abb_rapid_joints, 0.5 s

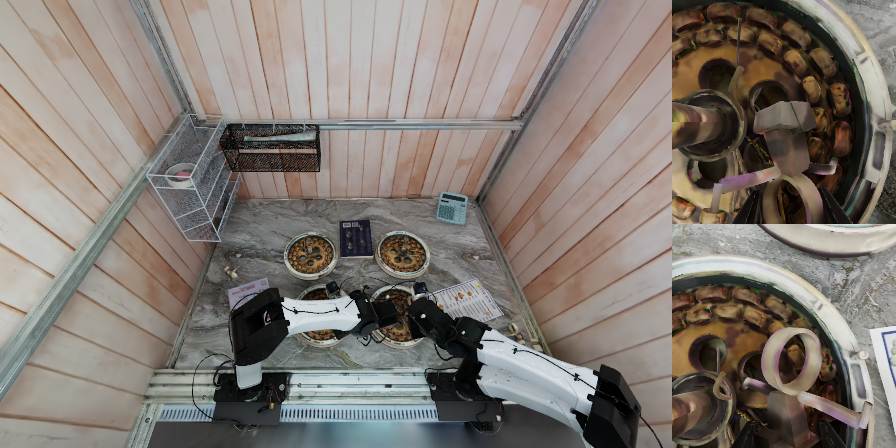R joints 50 48 23 -34 23 32, 183 -188 66, 59 11 -80, 19 -98 0, 33. L joints -70 105 72 -62 -29 -102, 179 45 66, 42 25 -87, 50 -87 -1, 31. Camera -138 49 907, 64 1 -77, 0 -100 -2
T_ROB_R: MoveAbsJ [49.6,47.9,23.2,-34.1,22.6,32.2], vmax, fine, tool0;
T_ROB_R: g_MoveTo 33.1;
T_ROB_L: MoveAbsJ [-70.1,105.1,71.8,-62.3,-28.9,-101.7], vmax, fine, tool0;
T_ROB_L: g_MoveTo 30.5;

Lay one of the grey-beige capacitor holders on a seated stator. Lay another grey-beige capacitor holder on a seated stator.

T_ROB_R: MoveAbsJ [49.6,47.9,23.2,-34.1,23.0,32.2], vmax, fine, tool0;
T_ROB_R: g_MoveTo 0.0;
T_ROB_L: MoveAbsJ [-70.1,105.1,72.1,-62.5,-29.5,-102.0], vmax, fine, tool0;
T_ROB_L: g_MoveTo 0.0;
